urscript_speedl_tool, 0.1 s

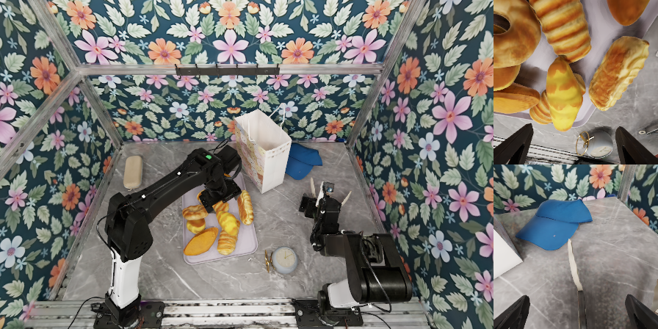R 270 806 494, 12 41 90, 98 7 -16, 94. L -77 746 436, 15 99 4, 83 -14 53, 82. Camera 893, 0 77 63, 100 0 0

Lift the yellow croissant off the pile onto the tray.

speedl(in_tool([0.000, 0.000, 0.000, 0.00, 0.00, 0.00]), a=5) # right
rq_move(0) # right
speedl(in_tool([-0.016, 0.012, 0.013, 0.00, -0.10, -0.02]), a=5) # left
rq_move(38) # left
